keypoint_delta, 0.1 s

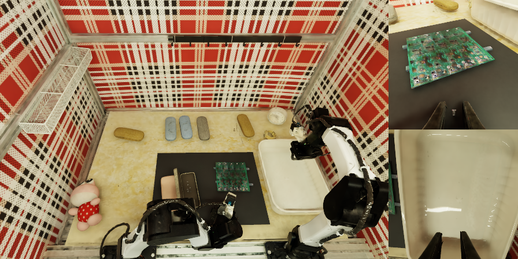R 431 720 452, -2 99 16, 99 0 11, 20. L 157 873 316, 37 36 86, 91 2 -41, 21. Camera 895, 1 77 64, 100 -1 0

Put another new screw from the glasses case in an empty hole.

R500500500495500500504500501 L500495501504499498496500501
